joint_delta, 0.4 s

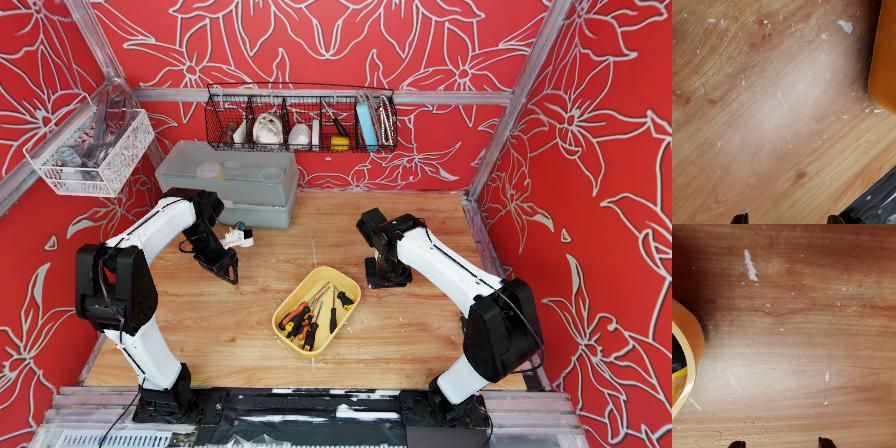R joints 32 89 74 -69 6 28, 260 -178 140, 14 -5 -99, 3 -100 6, 32. L joints -5 102 84 -82 18 32, 278 228 132, -21 -29 -94, -55 -76 35, 35. Camera -158 -47 850, 66 0 -75, 1 -100 1

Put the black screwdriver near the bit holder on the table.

R598587592455530632501 L504491494491489503501
